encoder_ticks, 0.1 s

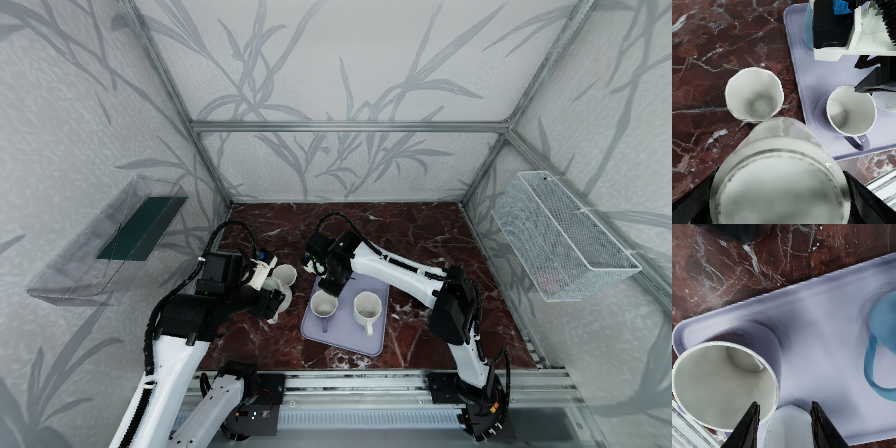R joints 56 123 113 -71 -2 -4, 255 68 116, 5 13 -99, 86 -51 -2, 36. L joints -8 47 57 -66 13 12, 199 239 216, 49 -28 -82, -43 -90 5, 83. Camera -49 60 799, 64 0 -77, 0 -100 0
2685,3451,3330,1237,2029,2000,36,1962,2588,2695,1299,2190,2183,83

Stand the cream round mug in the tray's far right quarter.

2629,3331,3214,1357,1920,2005,36,1963,2592,2694,1307,2213,2170,42
